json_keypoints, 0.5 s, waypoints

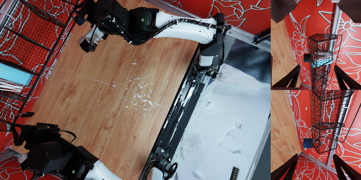R 547 -162 333, 91 -2 -42, 42 0 91, 88. L 550 272 335, 96 1 -28, 28 1 96, 89. Camera 251 39 872, 3 -7 -100, -90 -43 0
{"right": {"points": [438.7, -159.4, 383.8, 524.6, -162.1, 284.2, 570.2, -162.3, 382.2]}, "left": {"points": [434.6, 271.3, 368.9, 565.0, 272.6, 387.1, 534.2, 271.9, 282.8]}}

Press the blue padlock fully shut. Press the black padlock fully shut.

{"right": {"points": [445.2, -159.1, 374.8, 527.7, -164.4, 272.1, 576.9, -162.9, 369.6]}, "left": {"points": [436.6, 268.4, 359.2, 567.9, 267.0, 371.2, 531.9, 266.8, 268.1]}}
